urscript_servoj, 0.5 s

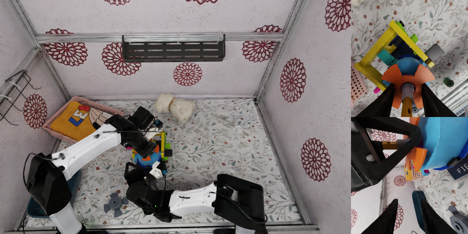R joints 76 101 52 28 44 105, 217 115 173, 83 50 -25, -21 -15 -97, 44. L joints -38 102 89 -60 1 7, 313 61 167, 25 -20 -95, -71 -70 -4, 49. Camera -136 -55 900, 65 -1 -76, -2 -100 0
servoj([1.3311, 1.7596, 0.9015, 0.4840, 0.7595, 1.8261]) # right
rq_move(127) # right
servoj([-0.6596, 1.7731, 1.5480, -1.0387, 0.0111, 0.1278]) # left
rq_move(112) # left

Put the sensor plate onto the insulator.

rq_move(125) # right
servoj([-0.6573, 1.7732, 1.5322, -1.0227, 0.0163, 0.1350]) # left
rq_move(143) # left
